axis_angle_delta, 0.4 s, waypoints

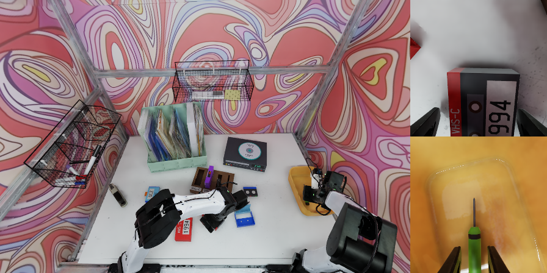R 306 -455 44, 51 -12 -85, -24 -97 0, 27. L 204 -1 20, 15 21 -97, 71 -70 -4, 84. Camera -89 3 843, 70 3 -71, 1 -100 -3

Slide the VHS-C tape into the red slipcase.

right position: 0.0 0.1 0.4; rotation: 0.89 0.44 0.10 0.4
left position: 0.1 -0.3 0.7; rotation: -0.89 -0.46 0.00 1.1; gripper: 8.5
